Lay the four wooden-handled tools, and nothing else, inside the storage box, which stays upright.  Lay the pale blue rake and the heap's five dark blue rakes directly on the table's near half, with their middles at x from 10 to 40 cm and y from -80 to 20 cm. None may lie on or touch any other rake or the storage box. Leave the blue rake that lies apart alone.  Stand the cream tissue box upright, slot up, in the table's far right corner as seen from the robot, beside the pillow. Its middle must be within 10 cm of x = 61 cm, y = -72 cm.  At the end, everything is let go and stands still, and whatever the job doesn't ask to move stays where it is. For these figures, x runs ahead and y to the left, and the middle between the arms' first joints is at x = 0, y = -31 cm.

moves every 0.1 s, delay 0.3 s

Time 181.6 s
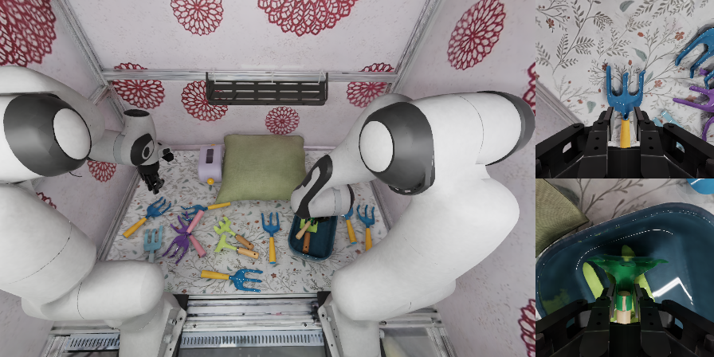C550 R547708366498600496579499439019e560550312 L388686386483598486582506443023e411549305

R499502499500500500505
hold
hold
hold
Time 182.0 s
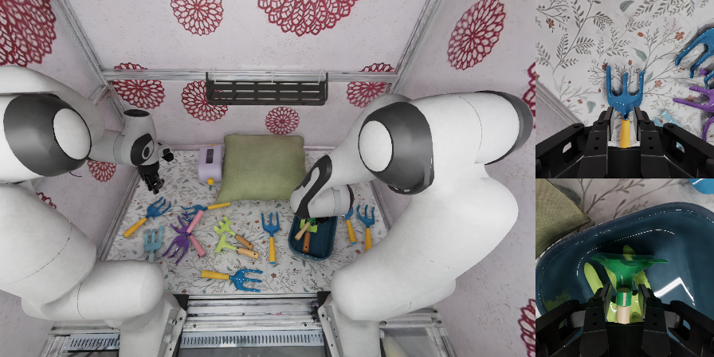C550 R547708366498600497579500439032e560550312 L388686386483598486582506443023e411549305

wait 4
R501486501
R501472501
R499453500500499500500
R498436499500498500500
R486440495499490499511
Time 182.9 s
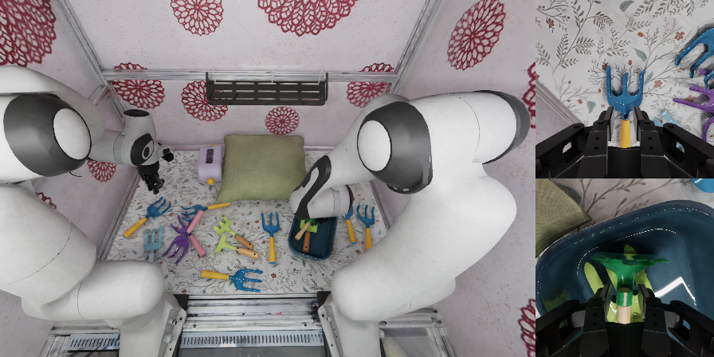C550 R547708366498600497579500439031e560550311 L388686386483598486582506443023e411549305

R475451490499482498511
R466468485498476498509
R461483483497473497500
R461492484496473497493
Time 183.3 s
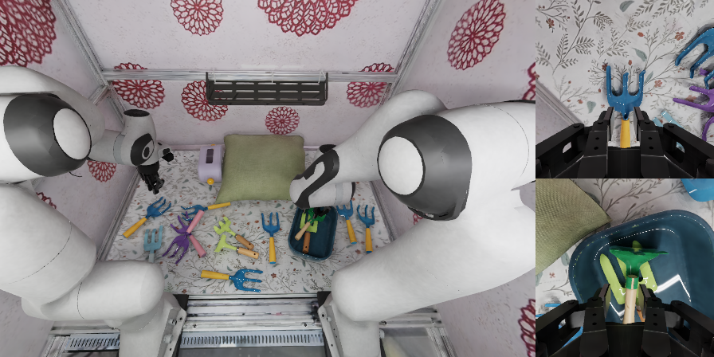C550 R543696368497600495582500443037e562546299 L388686386483598486582506443023e411549305

R463496487495473496493
R464497489495472496494
R464499492495472496500
R463501493495472496500
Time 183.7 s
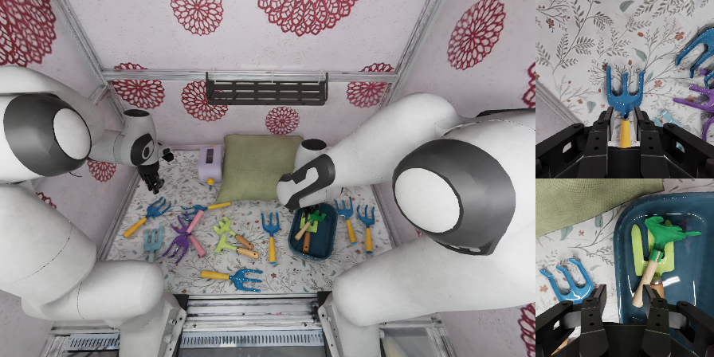C550 R530690363499600493594499466038e562545292 L388686386483598486582506443023e411549305

R463502493495472496500
R463502494494472496500
R464501494494472496500
R464501495495472495500
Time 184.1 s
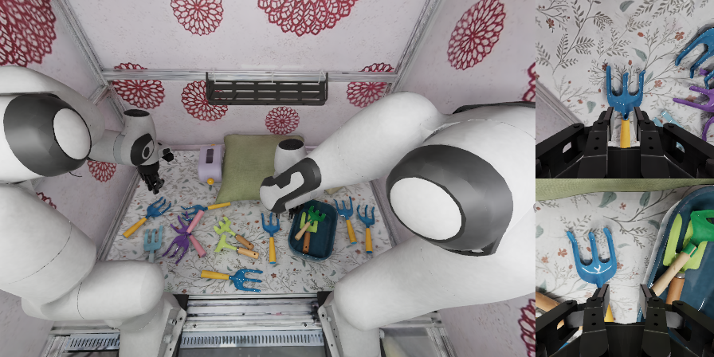C550 R516689359502599489600498494035e559546294 L388686386483598486582506443023e411549305

R464501496495473495500
R463501496495473495500
R463500497495472496500
R463501498495472496500
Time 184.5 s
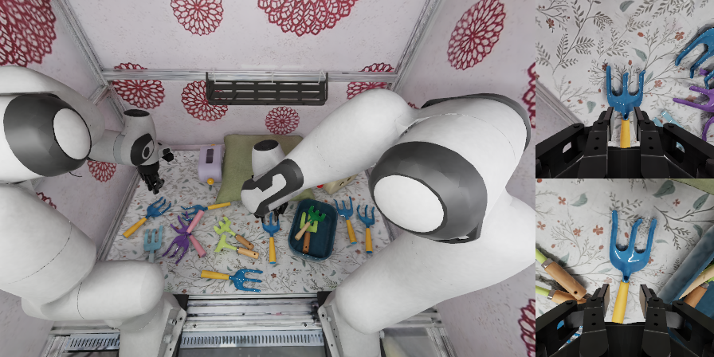C550 R502690355506599486597497522035e554547298 L388686386483598486582506443023e411549305

R464501499495472496500
R464503499496473495500
R466505500496474495500
R477505503497481496500
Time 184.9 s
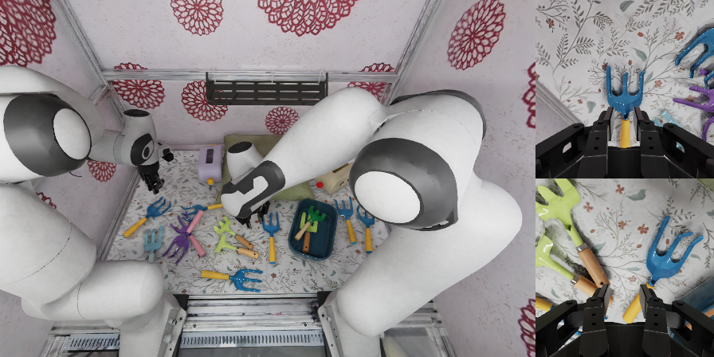C550 R488690351511598483587499549035e548549303 L388686386483598486582506443023e411549305

R483509505498484496500
R489512507499486496500
R492512508500488496500
R493511507500489496500
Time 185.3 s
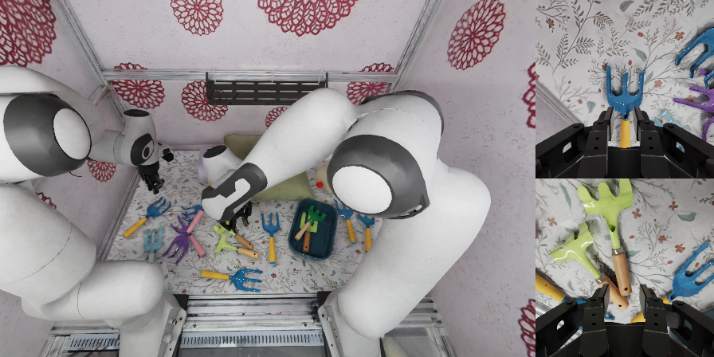C550 R476692348515597481573502568035e542553309 L388686386483598486582506443023e411549305

R496507507500492496500
R500506509501494496500
R504505510502496496500
R507505511502497496500
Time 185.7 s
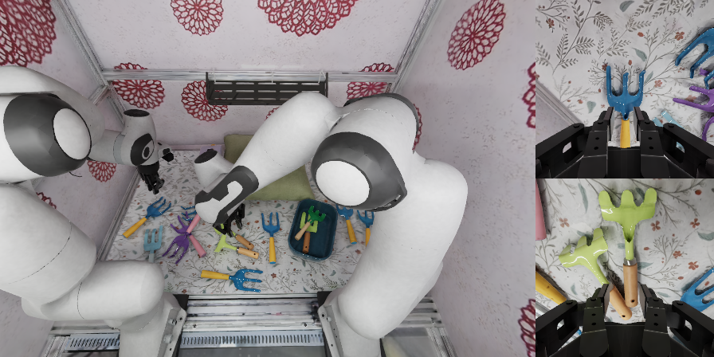C550 R471696347517597481565503576035e537556313 L388686386483598486582506443023e411549305

R507506510502498496500
R506506511503498496500
R506506511503498497500
R506503512503498497500
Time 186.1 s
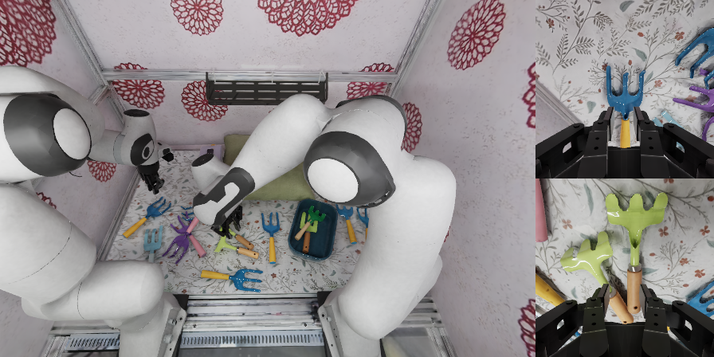C550 R470699346519596480563504578035e535558316 L388686386483598486582506443023e411549305

R506501512503499497500
R506499512504499498500
R506498512504499498500
R506497512504499498500
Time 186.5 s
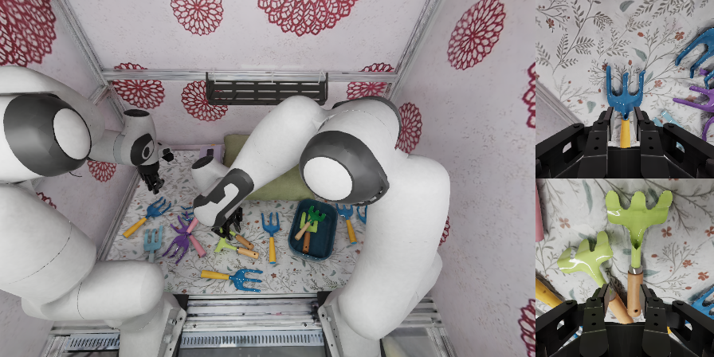C550 R470701346520596479562504578035e534559317 L388686386483598486582506443023e411549305

R507497512504499497500
R506497511503500498500
R505498508502501498500
R504498504
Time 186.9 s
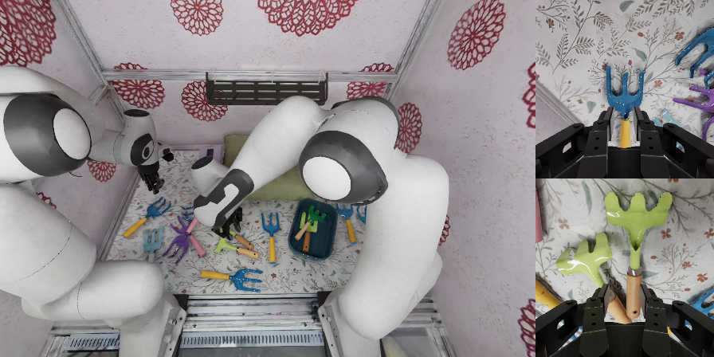C550 R470701347520596481561503579035e534559317 L388686386483598486582506443023e411549305

R503498501
R502498499
R501498499
R501498499
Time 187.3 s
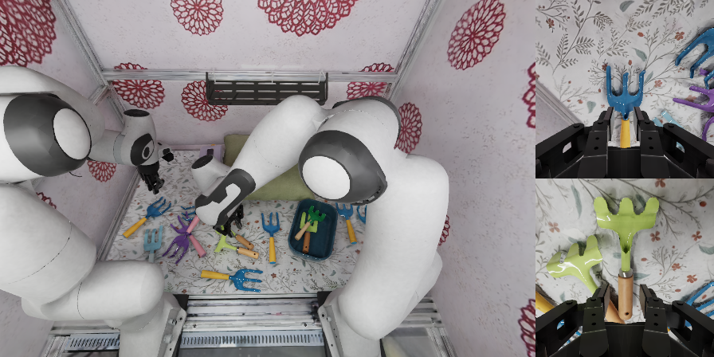C550 R471701349521596483561501579035e534559317 L388686386483598486582506443023e411549305

hold
hold
hold
R502508498
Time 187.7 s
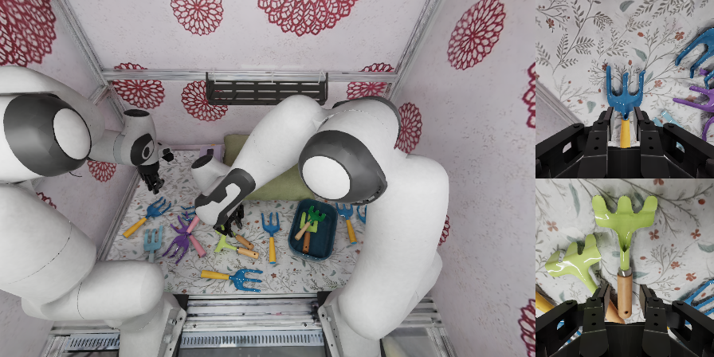C550 R472701349522596483562500579035e534560318 L388686386483598486582506443023e411549305

R503518497
R505525496
R505531495
R505532495
R504530496
R503522498
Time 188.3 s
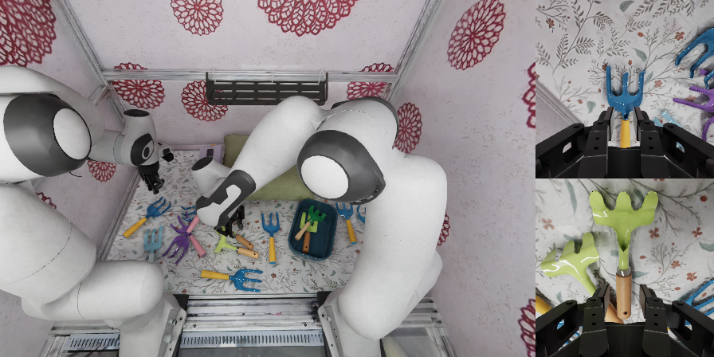C550 R473703349523596483561499579035e534560318 L388686386483598486582506443023e411549305

R501515499
R500509500
R499507500
R499506500
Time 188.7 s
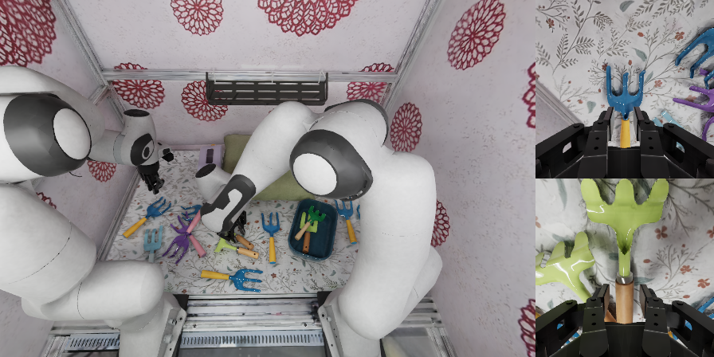C550 R474709347523596482562500579035e532563321 L388686386483598486582506443023e411549305

R500506500
R501505499501499501465
R500504499500499500465
R500502499500500500467
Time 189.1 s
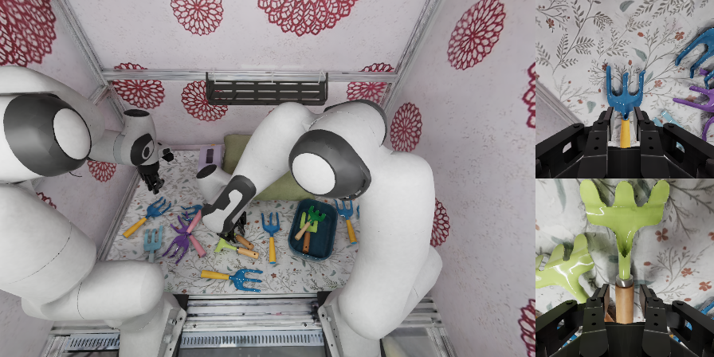C550 R474710348522596482562500579035e531563322 L388686386483598486582506443023e411549305

R499501499500500500478
R499501499500500500478
R499501499500500500478
hold
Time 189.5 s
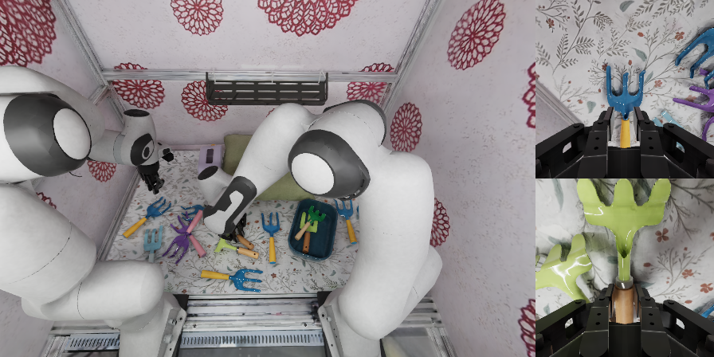C550 R474711348522596483561500579022e532563321 L388686386483598486582506443023e411549305

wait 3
R499489499
R499477499
R499456499
R500436499
R513423497499505499490
R527418496499510500490
R542436495499514500490
R553457493499516500490
R557475490498516500490
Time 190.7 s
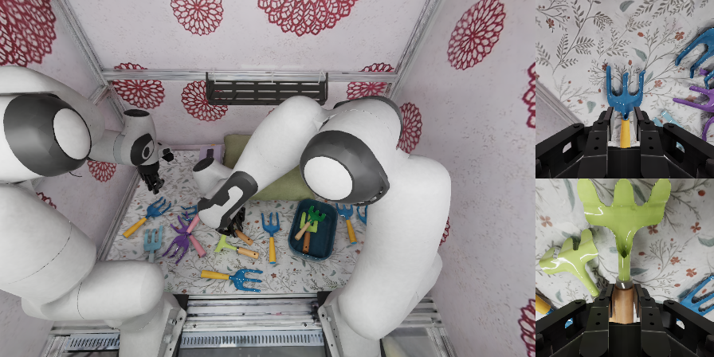C550 R474699348523596484564498577022e536558315 L388686386483598486582506443023e411549305

R557487488498517500490
R555491489498519500490
R550492491499519501490
R548491492500519502490
